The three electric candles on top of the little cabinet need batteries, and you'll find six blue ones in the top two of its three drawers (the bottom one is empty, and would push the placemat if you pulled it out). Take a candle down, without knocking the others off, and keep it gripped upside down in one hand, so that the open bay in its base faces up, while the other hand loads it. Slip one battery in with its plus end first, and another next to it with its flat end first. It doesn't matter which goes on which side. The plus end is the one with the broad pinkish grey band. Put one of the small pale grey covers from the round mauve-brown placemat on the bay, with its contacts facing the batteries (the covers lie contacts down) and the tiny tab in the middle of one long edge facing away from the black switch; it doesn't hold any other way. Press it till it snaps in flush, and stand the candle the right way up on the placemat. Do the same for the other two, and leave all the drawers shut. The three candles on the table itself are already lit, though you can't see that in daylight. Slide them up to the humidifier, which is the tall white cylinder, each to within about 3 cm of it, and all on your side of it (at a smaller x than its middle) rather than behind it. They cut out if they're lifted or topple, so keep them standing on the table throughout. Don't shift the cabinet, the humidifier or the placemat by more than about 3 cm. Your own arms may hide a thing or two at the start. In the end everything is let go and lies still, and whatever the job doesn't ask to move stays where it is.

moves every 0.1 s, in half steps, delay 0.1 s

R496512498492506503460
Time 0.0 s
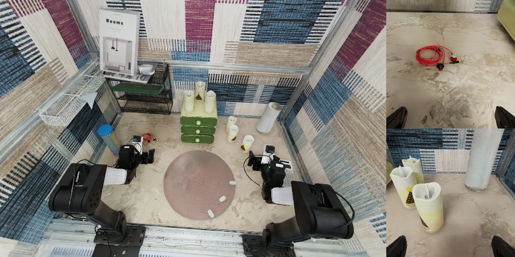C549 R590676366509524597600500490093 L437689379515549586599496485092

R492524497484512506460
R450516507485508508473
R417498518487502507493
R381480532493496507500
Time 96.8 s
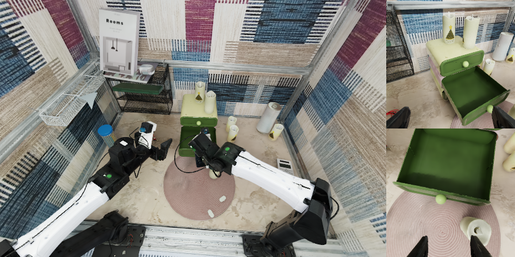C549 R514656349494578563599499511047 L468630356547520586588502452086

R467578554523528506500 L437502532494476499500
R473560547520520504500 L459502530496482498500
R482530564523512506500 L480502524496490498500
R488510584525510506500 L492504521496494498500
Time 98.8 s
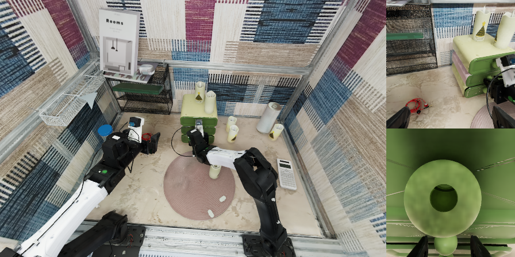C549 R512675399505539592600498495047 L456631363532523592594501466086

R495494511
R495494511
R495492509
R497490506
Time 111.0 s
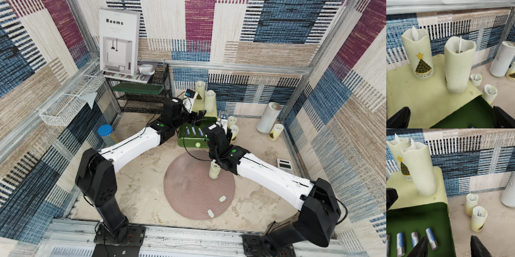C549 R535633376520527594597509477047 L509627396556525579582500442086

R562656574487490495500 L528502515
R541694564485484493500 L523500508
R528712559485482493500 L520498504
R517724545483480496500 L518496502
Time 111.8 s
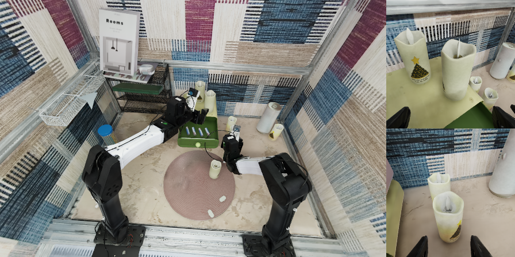C549 R560677392531529591594503467047 L512628399556524579581500442086

R486626497482480500500 L510500501
R483604492482480500500 L504498502
R483594488480480500500
R482590484478482500500
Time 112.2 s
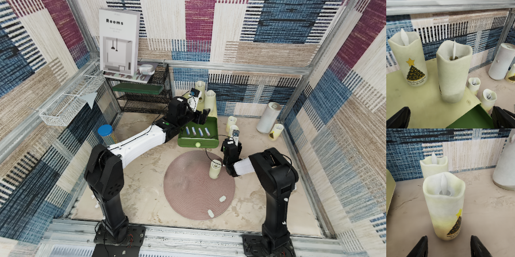C549 R561685394531528591594503467047 L514628399557523579581500441086

R482588482476482498500
R482590480474482499500
R482592480472482497500
R482592480472482497500
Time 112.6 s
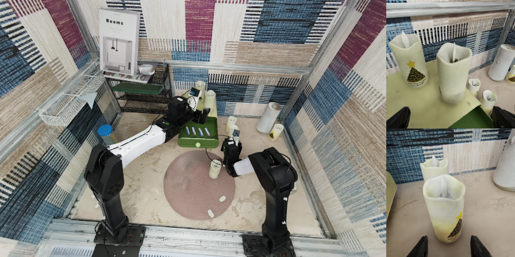C549 R562685395530526592594504467047 L514627399557523579581501441086

R482592480472482497500 L500504500
R484584481474484499500
R487558487480486500500
R489528495490490501500
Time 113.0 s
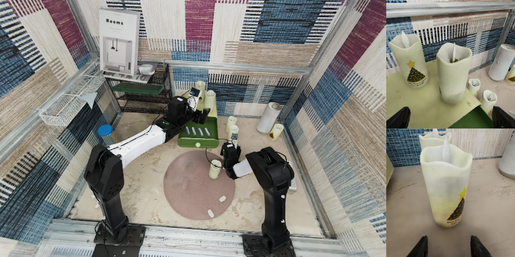C549 R561693393528532590596500471047 L514627399557523579581501441086

R492508499496494502500
R496502500
hold
hold
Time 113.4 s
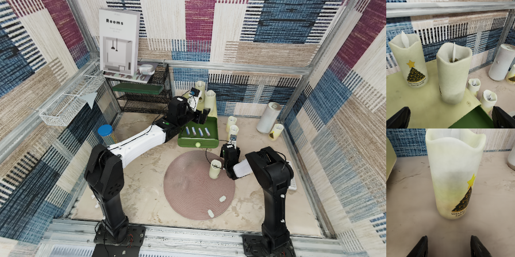C549 R559697392523537590597500475047 L514627399557523579581501441086

hold
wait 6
R505502512 L507508509498500502500
R509508525498500498500 L516514519496500502500
R514510541 L532520539
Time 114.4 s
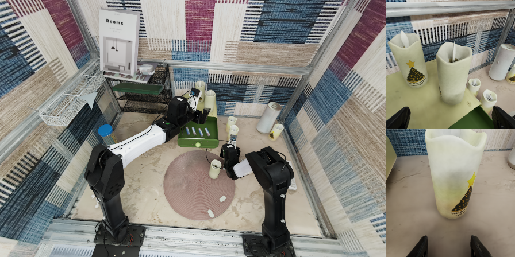C549 R560697392523537590597499475047 L514628400557523579581501441086

R514508555 L546524554494500503500
R510504555500498500500 L550516559
R505500552 L548506557
R510504541498504500500 L537496545498500500500
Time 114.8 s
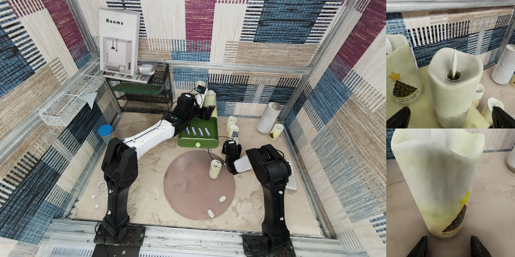C549 R564698399526538589596499473047 L521631408557524579581501441086

R519508532498510498500 L530490537
R534512523496526498500 L519494524500500500500
R552514515494540497500 L514498517
R568508517496554498500 L507506505
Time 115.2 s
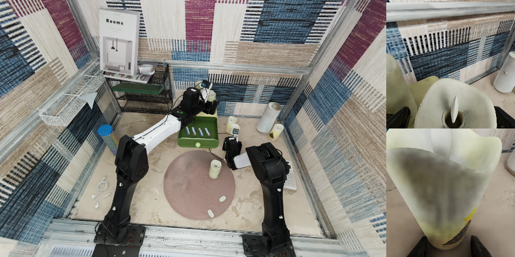C549 R566699404529538588595499469047 L526629416557522579581501441086

R582504518500564498500 L502508502
R592502515502564498500 L500506500
R597502508500564498500 L500504500
R600502500500556498500 L500504500
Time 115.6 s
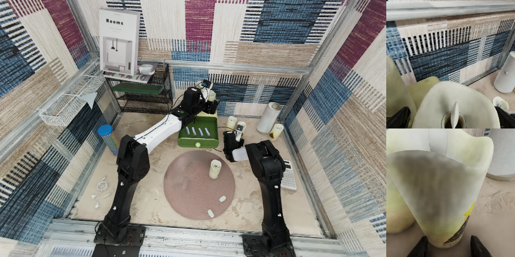C549 R575699409550538578584499446047 L527629416557523579581501441086

R598500496500552498500
R598500490502542498500
R593500489502536498500
R589502485500528498500
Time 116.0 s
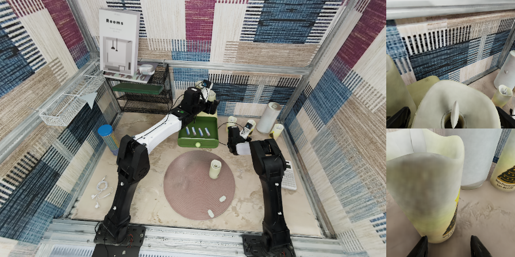C549 R592698410569537562567500426047 L527629416557524579581501441086

R583500486500524498500
R569498487502516498500
R555498490502512498500
R539498492502508498500
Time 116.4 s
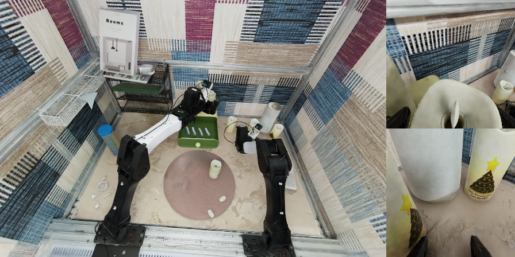C549 R606698407576537553558499418047 L527630416557524579581501441086

R531498493
R521500494
R518500494500502498500
R508496499
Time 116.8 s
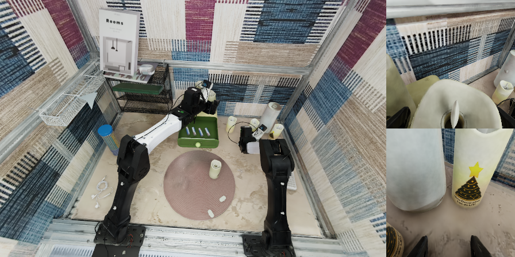C549 R612699405578537550555498416047 L527630416557524579581501441086

R500492504
R498494504
R498494504
R498492504
R498492504
R498492504
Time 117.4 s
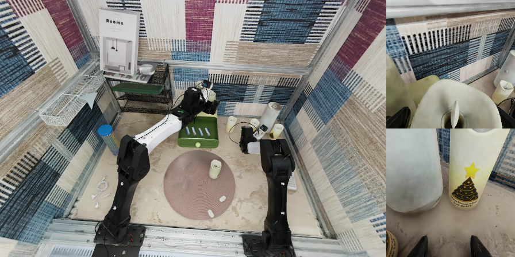C549 R613699405578537550554498416047 L527630416557524579581501441086

R498494504
R498494504
R498496502
R498496502
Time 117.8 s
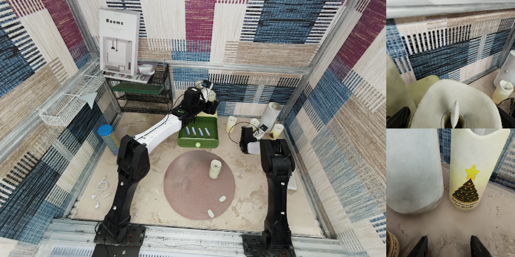C549 R613699405578537550555498416047 L527630416557524579581501441086

R498496502
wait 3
R489498489 L500500500500500498460
R478496476496502500500 L500500500500500498460
R456488460488498501500 L500500500500500500460
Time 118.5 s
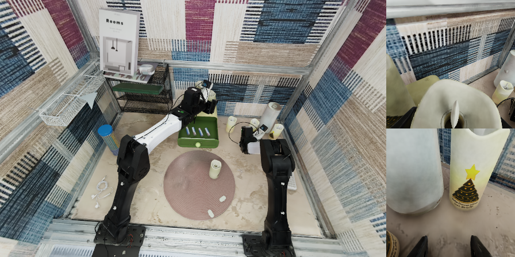C549 R613699405578537550555498416047 L527630416557524579581501441060

R431470453482492502500 L500500500500500500460
R427422457478484504485 L500506498498500500460
R438388464476480504485 L500512496494500503460
R448360467475474509492 L500498496494500503490
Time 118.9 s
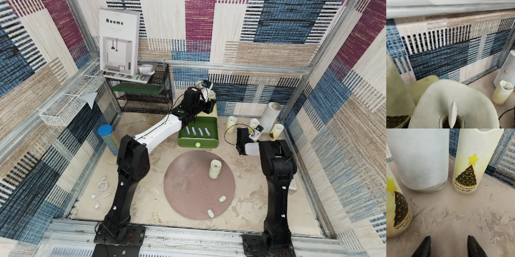C549 R603694400574542552560492421037 L527630416557524579581501441052

R446354465469470511500 L500484496
R430358465465462512500 L498454498502500500490
R412360469461454512500 L498430496507500493490
R394372462459448512500 L480444466503502494490
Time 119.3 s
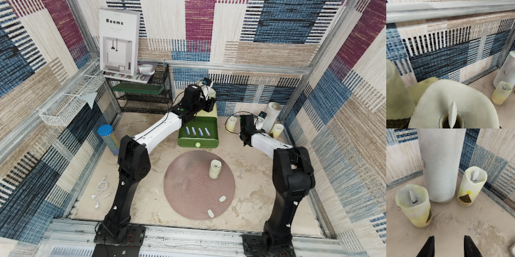C549 R595667397564549559571491431033 L527626416557524578581501441052

R387380457457444512500 L464470437496504496490
R371396453459438514500 L448494399478510498490
R358406452459432514500 L441478373469514491490
R340428450463428514500 L433454352456520478490
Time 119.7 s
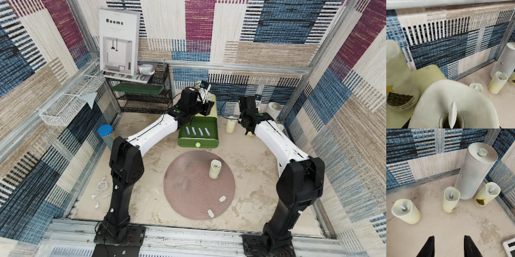C549 R577643396542560568588491454033 L522629408558532575580498440052

R330444451465424514500 L428458340439522472490
R323482455467424511500 L423472329422522466490
R319514462467426507500 L416492325408520465490
R334544468468436505500 L418510323396516464490
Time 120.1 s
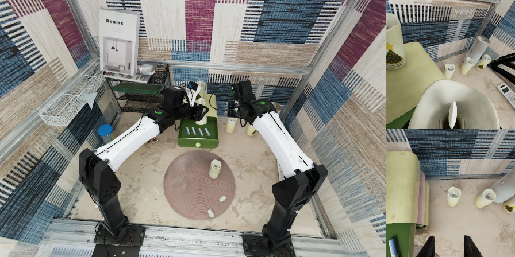C549 R551626392509566574599497490033 L513621385569541559571471436052

R351554473470444503500 L424518323390514465490
R385556475474458505500 L436526325386510463490
R411552479477470506500 L443528331384506465490
R434572481472482505500 L452532342384504465490
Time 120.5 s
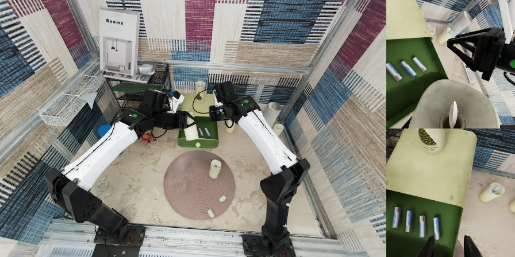C549 R530630389489573567599500516033 L502621365579550537562437453052

R442590482468490503500 L459532351384502467490
R448608483466494501500 L464538361384500469490
R450614483464496500500 L469540368384498469490
R460598484470498499500 L476544380385498471490
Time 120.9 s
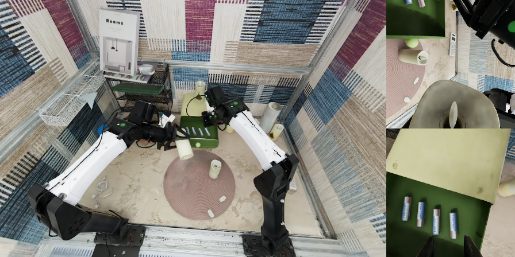C549 R520642387483581556597504523033 L495628343587549508549413501052

R470582483474498499500 L479544388385500473490
R480558484480500500500 L486548399385502475490
R486542485484500500500 L489550409387504475490
R490536485486500499500 L494558418389506479490
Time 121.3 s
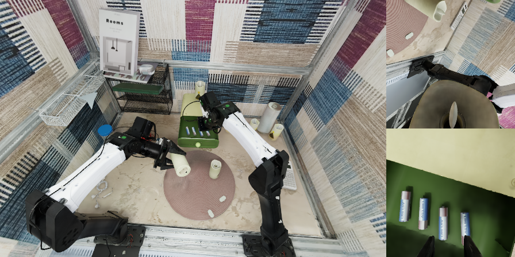C549 R517650387482585550597506524033 L492640329591539485541423549052

R491536487488500497500 L495562426394506481490
R493534487488500497500 L498560440404508486490
R493534487488500497500 L501562450410510489490
R493534487488500497500 L502548462425510491490
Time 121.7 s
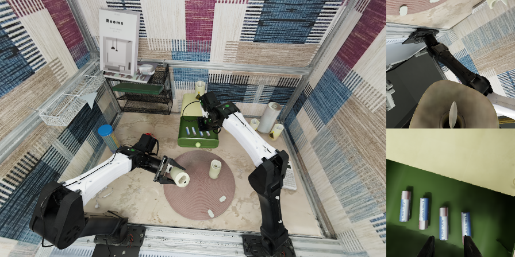C549 R517650387482585549597507524033 L492652320592525470538450578052

R493534487488500497500 L500536464437508492490
R493530489490500497500 L501518468453508493490
R497522490492500499500 L499508468461506492490
R499510494 L495500474469506493490
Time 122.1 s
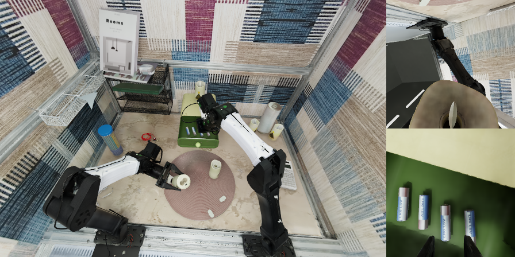C549 R516654386483587546597507523033 L493662317592514462540476588052

L493498475473504495490
R502496502 L494494479477504494490
R502496502 L494490479481504496490
R500496502 L492490477481504496490
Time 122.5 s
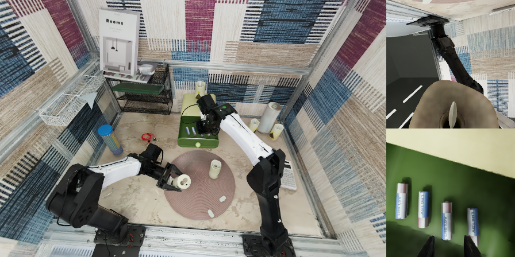C549 R515655385483588544597507523033 L494663317592512461540480589052

R500496502 L492492477481504496490
R500496502 L492490479481504496490
R500496502 L492492481484504498490
R500496502 L494496484488502499490
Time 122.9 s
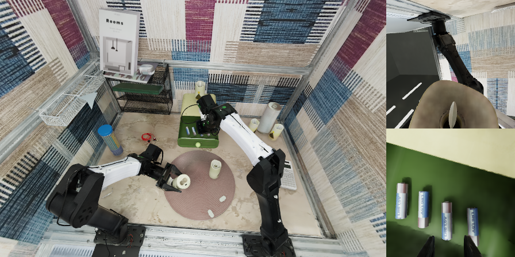C549 R515655385483588544597507523033 L493662316591509460541483590052

R500496502 L497498490494500499490
R500496502 L498500496
R500496502 L500496500
R500496502 L502492504
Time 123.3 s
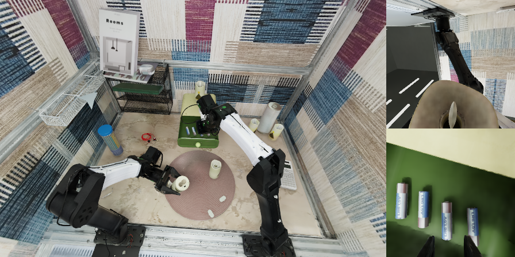C549 R515655385483588544597507523033 L492663314591507459541489590052

R500496502 L502492504
R500496502 L500496502
R500496502
hold
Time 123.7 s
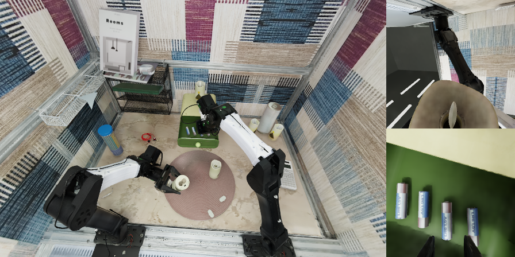C549 R515655385483588544597507523033 L493662314591506459541486590052

R500496502
R495502507504498502500
R487508513506494503500
R485522516504492502500
R487536511502492500500
R493544509
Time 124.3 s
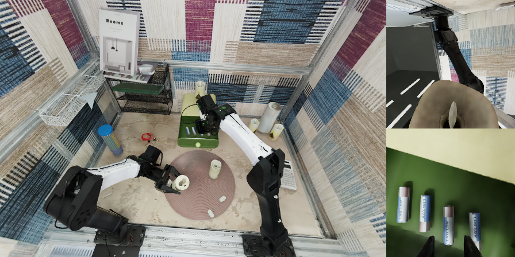C549 R514656386482587545597508525033 L493662314591506459541486590052

R495548507
R497536506500496498500
R497518508
R497510508
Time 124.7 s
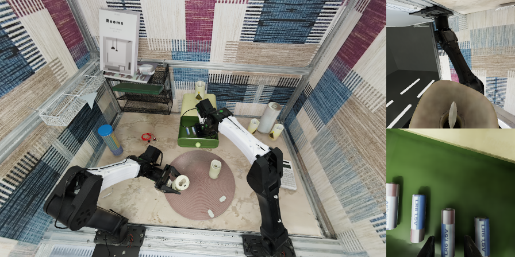C549 R514662386482588543596507526033 L493662314591506459541486590052

R498512504
R500512502
R500510502
R500508502
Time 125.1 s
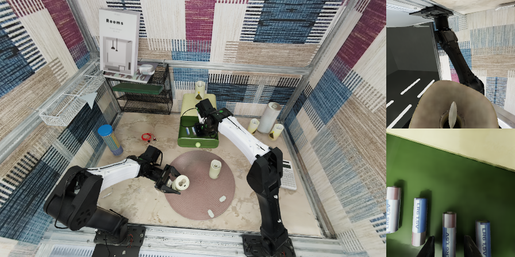C549 R514662387481588544596507526033 L493662314591506459541486590052

R500508502
R500508502
R500508502
R500508502
R500508502
R500508502
R500508500
R500506500
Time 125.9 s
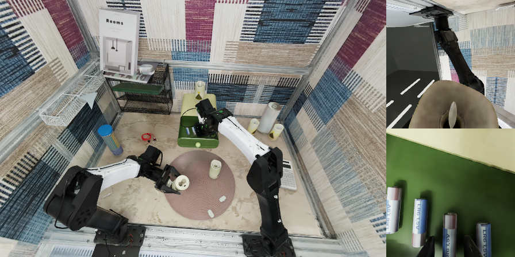C549 R513662387481587545596507527033 L493662314591506459541486590052

R500504500
hold
hold
R500502500498502500468
R500502500498502500468
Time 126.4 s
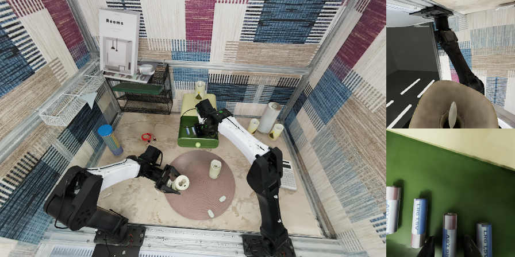C549 R513663387481588544596507527023 L493662314591506459541486590052

R500500498498502500488
R502500498498502500488
R504502496496500498488
R507504491494500497490
R509492485496500496490
R512478481495500494490
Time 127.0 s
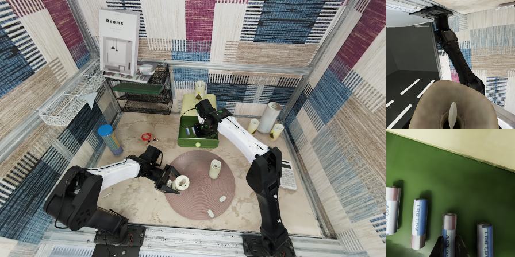C549 R513663387481588544596507527014 L493662314591506459541486590052

R517444484504500496490
R521412490512500497490
R534382499524500500490
R548364501532500499490
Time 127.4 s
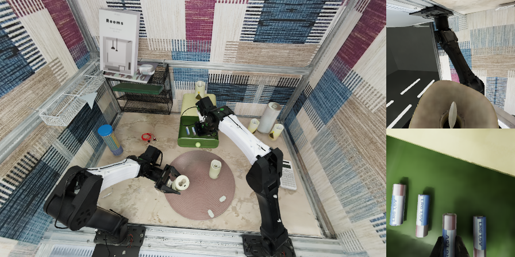C549 R514659386482588544596506527014 L493662314591506459541486590052

R552360495534502501490
R552352493535504505490
R538368476521506514490
R522392460510508523490
